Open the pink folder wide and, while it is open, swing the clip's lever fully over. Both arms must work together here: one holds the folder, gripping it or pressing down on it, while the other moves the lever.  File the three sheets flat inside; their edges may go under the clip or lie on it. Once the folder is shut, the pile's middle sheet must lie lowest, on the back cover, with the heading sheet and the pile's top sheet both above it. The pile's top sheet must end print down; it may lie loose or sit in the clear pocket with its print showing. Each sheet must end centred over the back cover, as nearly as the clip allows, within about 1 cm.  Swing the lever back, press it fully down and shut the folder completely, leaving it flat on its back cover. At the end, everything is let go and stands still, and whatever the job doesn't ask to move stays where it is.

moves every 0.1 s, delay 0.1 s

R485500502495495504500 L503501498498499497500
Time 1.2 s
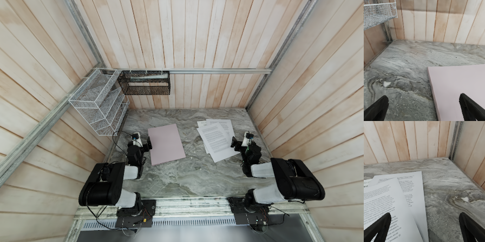C550 R603674361513527595599502486093 L434671361489523597599497512094

R469499505491491509500 L506502496495498494500
R471496506492491508500 L505500497496498495500
R466491509492490511500 L506498497496497493500
R463497507488489513500 L505499497495495492500
R468498505490491511500 L504498499496496493500
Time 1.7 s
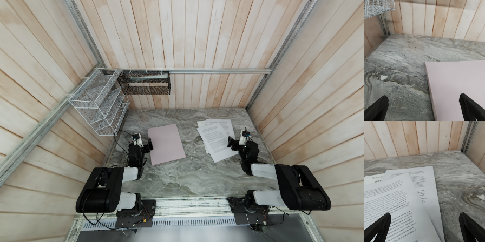C550 R594675362503537593600508494093 L436673359490530595599493513094

R464496506489489512500 L504495500497495492494
R461497505487488513500 L504495501497494491494
R467494505490490511500 L504494502498495493500
R463491505490489512500 L504493501498495492500
R460494504488488513500 L503494501497494492500
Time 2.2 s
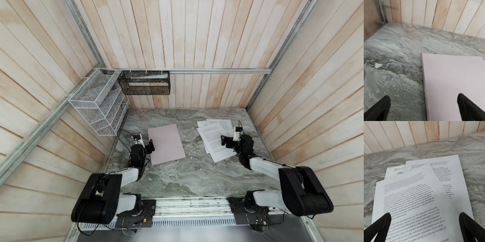C550 R581675364485550586598520505093 L439676357490537592598485517089

R467493504491490511500 L503492502498495493500
R463494505489489513500 L504492502497495492495
R459499503486488514500 L504494501496495491495
R465498503489490511500 L504494501498495493500
R461494504489488512500 L504495501497495493500
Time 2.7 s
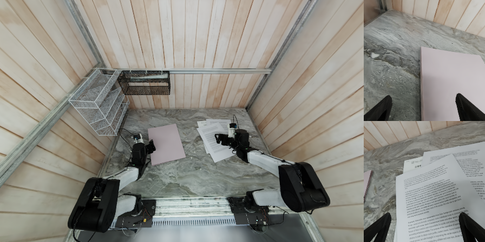C550 R569674366468557575593534514093 L441677356490544589595478521085

R459495503487487513500 L505497500496495492500
R465494504489490511500 L503493502498495493500
R461493502488488513500 L504493503498495493500
R458494500486487514500 L504495502497494492500
R465495501489489512500 L503494503498495494500
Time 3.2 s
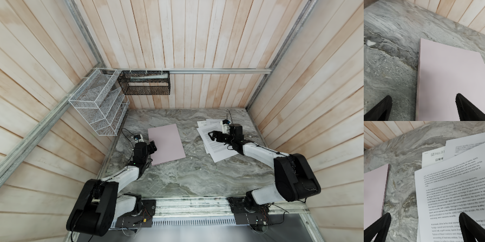C550 R557674368452562563586547519093 L443679354492552585593472526084

R461494501488488512500 L503495503498495493494
R458493500487487514500 L504497502497495492494
R464492501489489511500 L503495503498495493500
R461492500488488513500 L504496503497495492500
R458492498486486514500 L505499503496496492500
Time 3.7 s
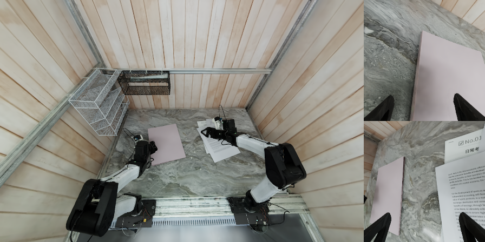C550 R544674371437562547576561522093 L444681354492557582589467532079

R465493499489488512500 L505498504497497493500
R461492498488487512500 L506501504496497492495
R458491496486486513500 L506504503495497491495
R465490499488488512500 L506502504496497493500
R462491497487487513500 L505502504496497492500
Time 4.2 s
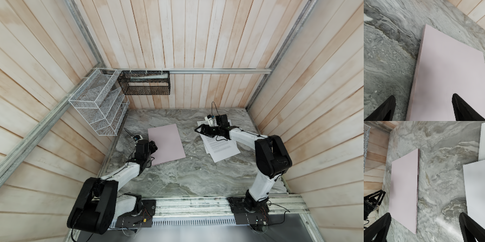C550 R531673373424558530565573523093 L445683353494562578584462537075

R460492495485486514500 L505503504495497491500
R466492496488488511500 L505501504496498492500
R462493494486486512500 L504499504498498495500
R459492493484485514500 L502497504499499497500
R467492496487488512500 L501496505
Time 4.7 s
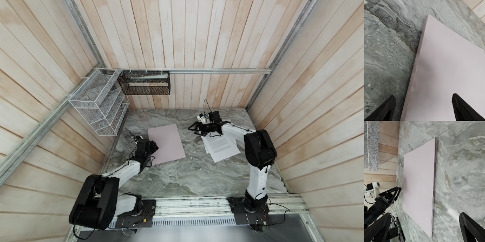C550 R518673375415551513552583520093 L446685353497567575581458541075

R469500492486487512500 L500496505
R473503489486488511500 L501495505
R472504493487488512500 L500495505
R479501491490490509500 L500497502
R484500491491491508500
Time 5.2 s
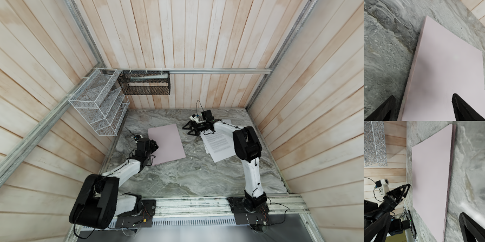C550 R508677376409541496541590513093 L447684354498566575580456541075

R488499492493491508500
R489501494493492508500
R491504492492492507500
R492504492493493507500
R492501493494493507500
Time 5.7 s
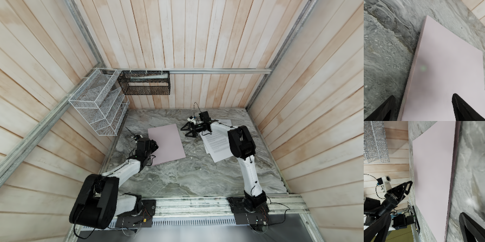C550 R504681376407535488534593509093 L447684354498567574580456542075

R492499493495493507500
R491498495495493507500
R492496495496494506500
R493495494497495505500
R495494493497496504500
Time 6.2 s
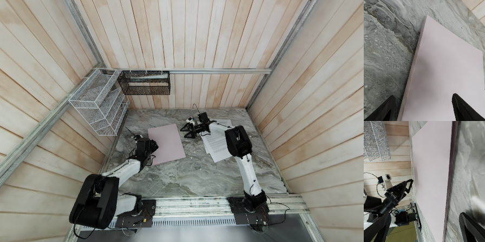C550 R503684376406531483530595507093 L447684354498567574580456542075

R495493494498496504500
R496493494498496503500
R496494494498496503500
R496495495498497502500
R498498496498498502500
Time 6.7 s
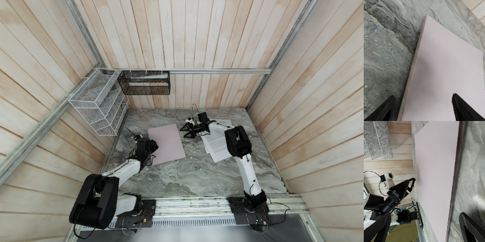C550 R502682375406529481528596506093 L447684354498567574580456542075

R499501497
hold
hold
hold
hold
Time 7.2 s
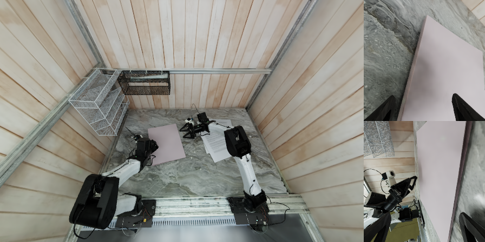C550 R502682374406527479527596506093 L447684354498567574580456542075

hold
R500501500 L502505501
R499502499 L504509502501499500500
R499503499 L505512502
R499503498 L504513501
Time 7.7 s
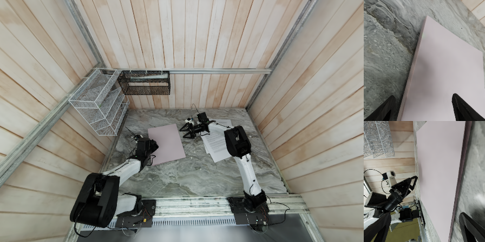C550 R502682374406527479527596505093 L447685355498567575580456542075

R499504497 L503512499500498501500
R498506495500499499500 L503511498
R497508494 L503511497
R497508493 L503511496
R497510493501499500500 L503510497
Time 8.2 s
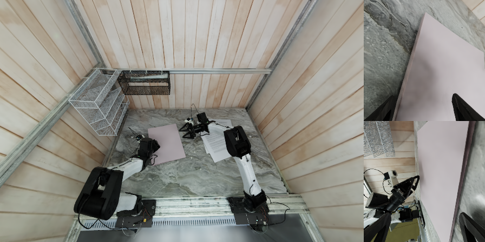C550 R501682374406527479526596506093 L449687356497566575579456542075

R498509494 L502509496
R499507496 L501508496
R500505498 L500507496
R500505498 L500507496
R501505498 L500508495
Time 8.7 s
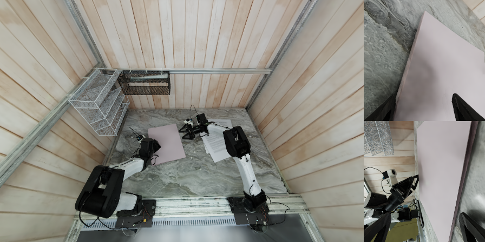C550 R500683372406526479526596507093 L449688356497566575579456542075

R501505498 L500508495
R501505498 L499507495
R500503499 L499506496
R500502499 L499503498
hold
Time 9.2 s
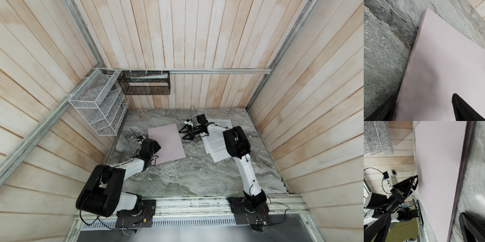C550 R500684372406527478526596506093 L449689355496566575579457543075

hold
hold
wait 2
R494500499
R489500498500501499500
R484500497
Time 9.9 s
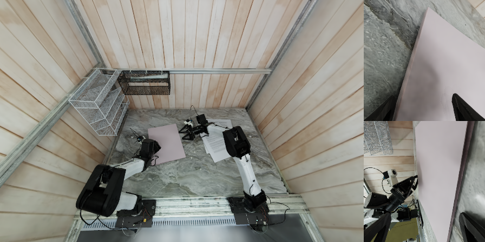C550 R499684371406526478526596507093 L449689355496566575579457543075

R482500497
R488500501500503499500
R495501504500503499500
R499503505500504499500
R499504506501503499500
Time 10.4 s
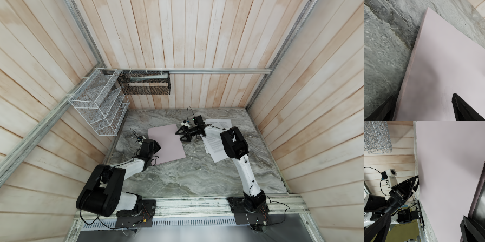C550 R494684369406526477526596506093 L449689355496566575579457543075

R500505505
R499503505
R492502502
R484501500
R486501500
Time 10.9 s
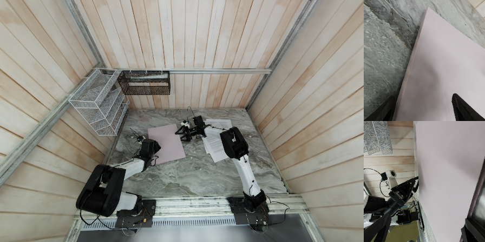C550 R493684369406526478525596506093 L449689355496566575579457543075

R490501502
R497494505
R500488507500503499500
R500482507500503499500
R500475507501503499500
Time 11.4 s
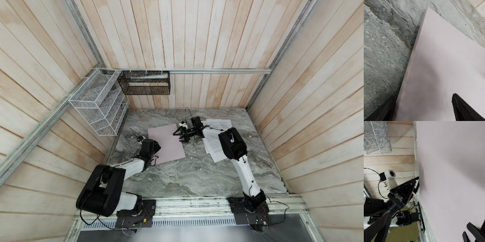C550 R490684368406526477526596506093 L449689355496566575579457543075

R501475507501503499490 L497494496
R501475507501503499490 L494489491
R501473507502502500487 L491483488
R500471508504502501492 L490479486
R500469509504502502481 L485476481
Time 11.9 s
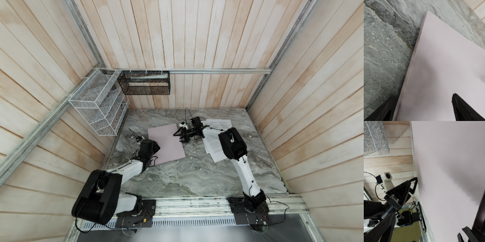C550 R491686367407528477528596502079 L448686353495565575579456543075

R500467509505502502484 L483475475
R500467509505502502492 L487483478497502501500
R501466510506502502479 L496491480497504501500
R501465510506502503479 L503500481496505501500
R501466510506502503460 L505500481497504500500
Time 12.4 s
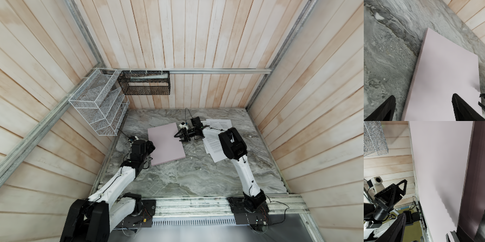C550 R491686367407528477529596501047 L443676348495563577578454543075

R501467510507502503460 L506494482499504500500
R501466510507502503473 L506492483501504500500
R501468509506502502494 L507493483501504500500
R509486504500508497500 L507494483501503500500
R515490498500511497500 L506494483
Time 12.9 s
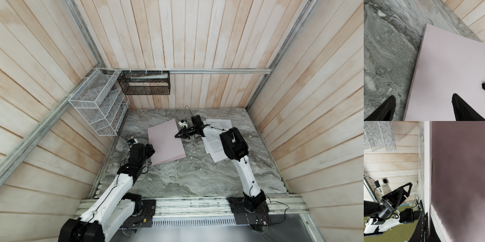C550 R490680367406524476523597507001 L445673342498562578579453539075

R520490494500514497500 L505493483501502501500
R521490495500516497500 L503494483
R521490498500517497500 L502495483501501501500
R521491500500517498500 L502495483
R522491501499518498500 L501495483500500500500
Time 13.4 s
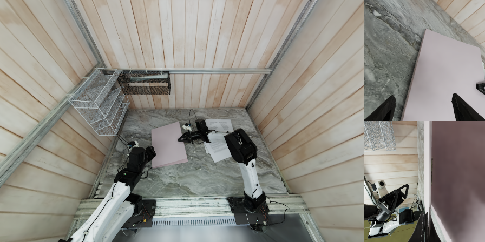C550 R496680359404525485525597505001 L448670336501559581581452534075

R523491501499518498500 L502495483500500500500
R523491502499519498500 L501495483501500501500
R524491502499519498500 L501495483
R518492507499516498500 L501496483500500501500
R513492512499512498500 L500495484501499501500
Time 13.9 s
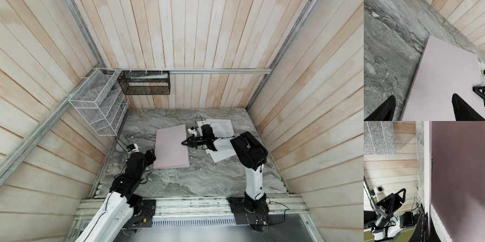C550 R503679352403526497526597502001 L450665331504555583582450529075

R508492516499510499500 L500494484
R508492516499509499500 L500493484501499501500
R504480515499509499530 L500492484501499501500
R500468514499508499530 L499489485502499500500
R495457512501506500537 L500487486
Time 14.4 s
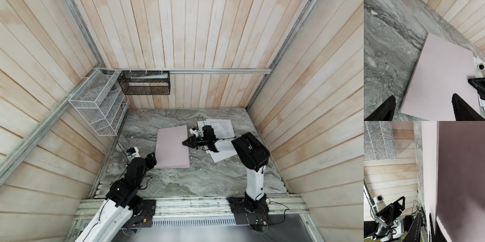C550 R504679353404528502528596497020 L453664325506554584583450526075

R488446510504503501518 L500485487503498500500
R484441510505502502524 L501481488504498500500
R481441507505501503515 L500477489505497499500
R478442504505500502527 L498476491505496499500
R477442503504500502520 L498476492505496499500
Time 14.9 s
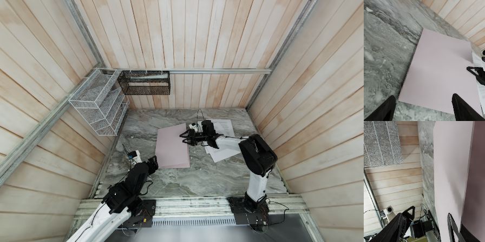C550 R501667356405529505529596495066 L456662320509552585584450522075

R481450503505501502511 L495480495504496499500
R480448502505501503510 L496480496504496499500
R478447502505501502509 L498479496505496499500
R480451503505501503505 L499480497504497499500
R475449502506500503500 L499479499504497499500
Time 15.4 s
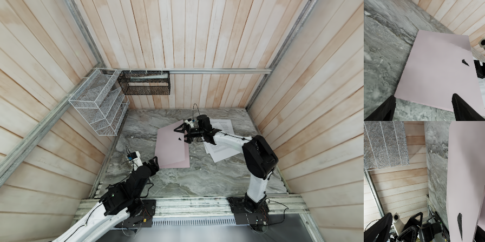C550 R493656357405530505530595494089 L459657317511549586584449519075

R473452502505501503500 L498480500503496500500
R477457502504501503500 L498482501503496500500
R472460502504501503500 L498486500503497500500
R469468503 L494490501502496500500
R473474505 L494491501502497500500
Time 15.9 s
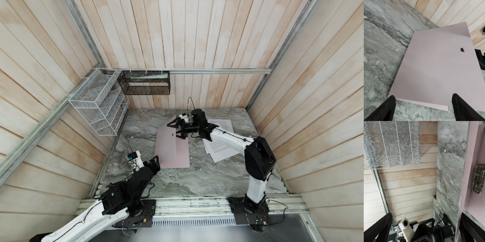C550 R483643356404528506528596497089 L460654317510547588583448518075

R470477504 L495491501
R472482504 L495491500
R471483505 L496492500
R478485503 L497494500
R482487503 L498498500
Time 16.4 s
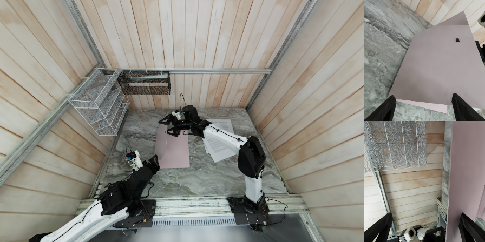C550 R473637357404528506528596497089 L459652317509546588583448519075

R483487503503501501500
R482487504503501502500
R483486502503500502500
R485487502503500502500
R486486503503500502500
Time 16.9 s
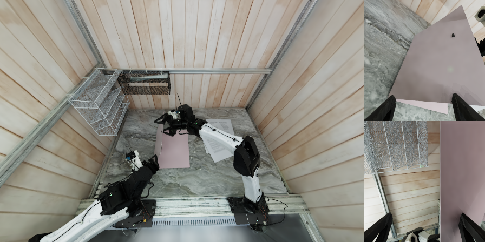C550 R467636357405529506529596496089 L459652317508546588583448519075

R486486502504500502500
R486485501504500503500
R487486500504500503500
R489486500504500503500
R491486500504500503500
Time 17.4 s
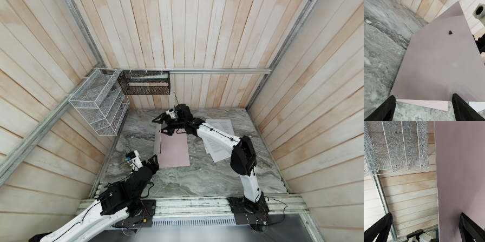C550 R465636358405530506530595495089 L459652317508546589583448520075

R493486500504500503500
R493486500504500503500
R493486500504499503500
R493486500504499503500
R495487500504499503500
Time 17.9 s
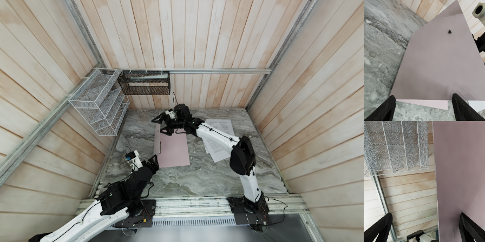C550 R464636358405530507530595495089 L459652317508546589583448520075

R497490499503500502500
R498493500502500502500
R499494500
R499494500
R499495500
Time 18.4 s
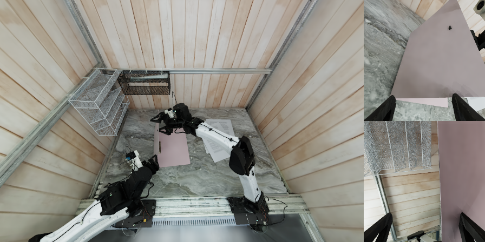C550 R463634358404529507529596497089 L459652317508546588583448519075

R500496500
R500496500
R501498500
hold
hold
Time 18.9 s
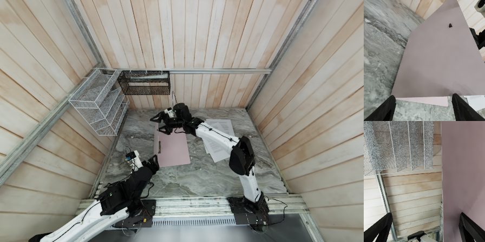C550 R462633358404527507527596498089 L459652317509546588583448519075

hold
hold
L502500493
L505500487
L508500490502494501500
L506501498504486502500
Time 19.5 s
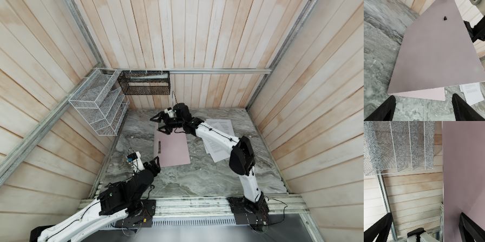C550 R462633358404527507527596498089 L463652314514546588583446515075

L504503506506480503500
L504502508508478501500
L496496519508482499500
L490491530508487498500
L486490538507492497500
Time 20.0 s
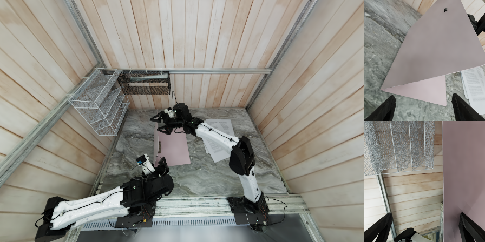C550 R462633358404527507527596498089 L468654316499545589582449527075

L491496538505499501500
L487503523502503500490
L479506509500503498490
L471506498501501490489
L467507494502499484494
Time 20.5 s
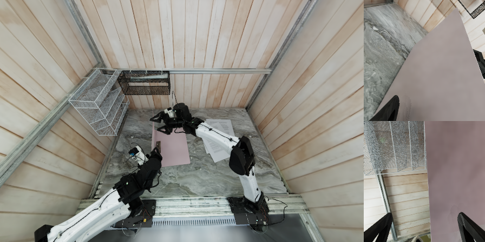C550 R462633358404527507527596498089 L457651327492539592573440532064

L468512493501498482493
L472518494499499481500
R504504501500500499500 L475519494499501480500
R508509502500501498500 L478520494500503478500
R511513503500501498496 L483522494500506477500
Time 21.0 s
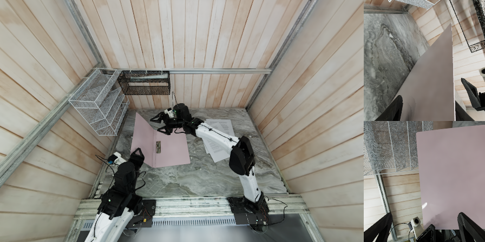C550 R463635358404528507528596497089 L437651324486533593548420536057

R513511504501501498500 L488522496501509475500
R514507508503502499495 L492525498502514480500
R514504509504502500500 L495525500503518485500
R509499507504501501500 L507518504504520492500
R508500506504501501500 L506515505506520495500
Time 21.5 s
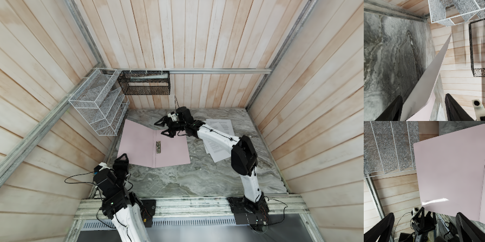C550 R467643358406533507533594493084 L420661320484538591522411541057

R509502506504501501500 L500514505507518499500
R508501505504501500500 L495512503506512500500
R509503507504501500494 L492517502506510500500
R509503507504501500494 L490518502507510502500
R508503506504501500500 L492515501506507502500
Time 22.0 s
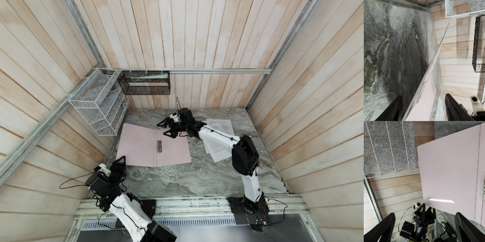C550 R470646359407535508535594493080 L416669320496538593519409538057

R508505506503501500500 L492521501506506502500
R508505507504501500500 L493523502507506503500
R506502506504501500500 L495516502507506503500
R507504507504501500495 L496524502503505502500
R507505507504502500495 L497523503503505505500
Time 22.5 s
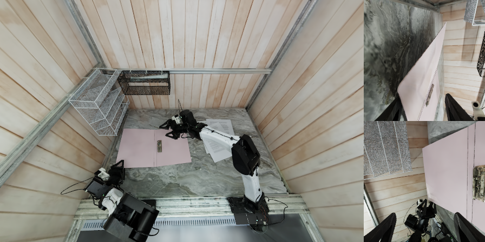C550 R473651359408537509537593493078 L410682319499539592513409538057

R506504506503502500500 L498517503503504505500
R506506507503502500500 L502510495503503504500
R506507508504502500500 L503497488505503507500
R507511509504503499495 L505494483505503506500
R507515509503503498495 L513499481504505500500
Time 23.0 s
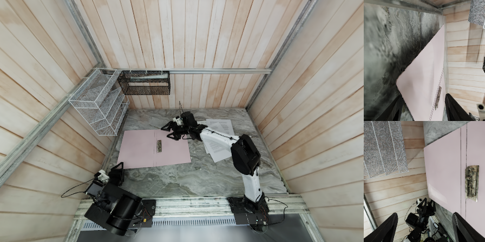C550 R474656359408539509538592492073 L407687317496539592517409539057

R506515509503503498494 L517500481503506498500
R505517510504503498500 L518499482503507497500
R505521510503504497500 L522488483505507497500
R504524510503504497500 L526476484507507496500
R503526511502504497495 L529465495505510502494
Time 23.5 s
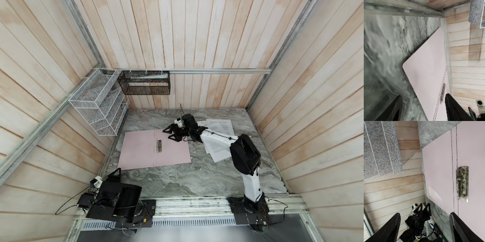C550 R476661359409541510540591492067 L406686308495540592521411540057

R502529511502504496495 L531459508503512508494
R502533511502504496495 L537466522501514512494
R501538510501504495500 L538479528499512511500
R501544509500504494500 L536498529495509507494
R501545508499504494500 L530513528492504505500
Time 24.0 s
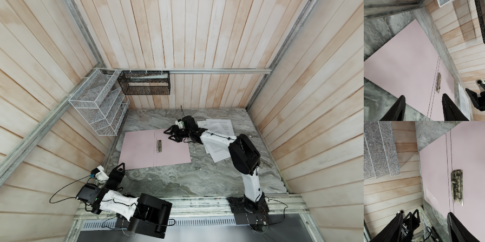C550 R477665360410541513541591493060 L416671314503538592553421531048

R500543507500504494495 L521517528491501507494
R500542507500504494495 L514516528492498512500
R500541507500504494494 L509514530493497517495
R500542507500503494500 L507512531494496520500
R500543505500503494500 L505511532495496522494
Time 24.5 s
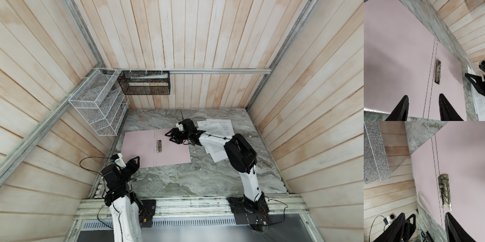C550 R478673361412545515544589491054 L433675326513548587571434526040

R500544504500503494500 L505510533496497523500
R500544503500502495500 L506504534499498524494
R499544503500502496500 L509497536502500525500
R498536502500501497500 L512491537504502525495
R499529501500501497500 L516492536505503525500
